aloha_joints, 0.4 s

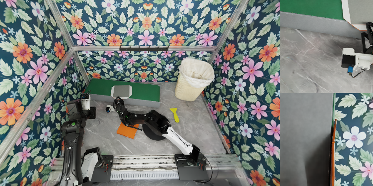R joints 59 152 107 39 40 -86, 445 205 93, 95 31 -10, 9 4 99, 47. L joints 13 46 52 -46 10 8, 255 334 253, 77 1 -64, 1 -100 0, 39. Camera -146 42 898, 64 -2 -77, -2 -100 1
[0.225, 0.801, 0.912, -0.807, 0.183, 0.134, 0.42, 1.022, 2.657, 1.860, 0.675, 0.701, -1.504, 0.50]

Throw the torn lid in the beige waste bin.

[0.225, 0.801, 0.912, -0.807, 0.183, 0.134, 0.43, 1.020, 2.658, 1.865, 0.681, 0.700, -1.507, 0.49]
